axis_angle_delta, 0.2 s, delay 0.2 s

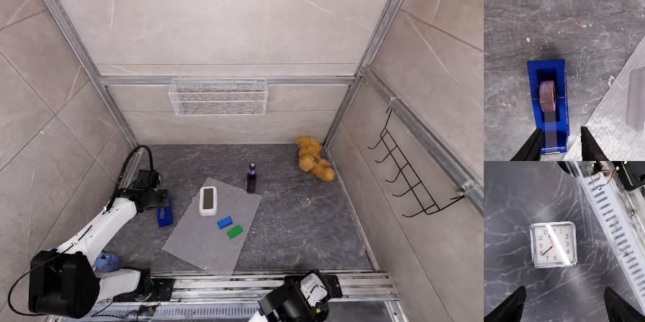R -174 141 73, 18 33 -93, 89 -46 1, 81. L 303 286 126, 45 5 -89, 19 -98 4, 39. Camera -105 -39 866, 64 -2 -76, -2 -100 1

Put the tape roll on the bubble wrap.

right position: -0.7 1.4 0.8; rotation: 0.50 -0.36 0.79 4.9; gripper: 8.2
left position: -0.5 1.3 0.2; rotation: 0.50 0.48 0.72 4.0; gripper: 3.8
